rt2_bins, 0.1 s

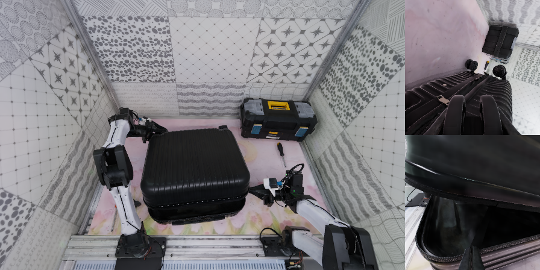R 189 -152 143, 16 98 -8, 99 -16 3, 0. L 478 255 172, 26 -84 -47, 29 -40 87, 45. Camera -106 62 887, 62 -1 -78, -1 -100 1

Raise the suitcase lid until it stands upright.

0 128 128 128 128 128 128 255 128 128 128 128 130 129 255
